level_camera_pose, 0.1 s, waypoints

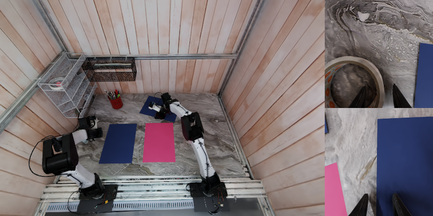R -56 870 643, -57 81 17, 31 2 95, 39. L -471 869 493, -10 85 52, 98 0 18, 40. Camera 890, -1 77 64, 100 1 0
R486718411443581517531502595039 L382717373490585552598500518040

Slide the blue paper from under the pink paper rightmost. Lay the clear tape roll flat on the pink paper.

R485720411443581517531502595040 L382718375489583554598501518038
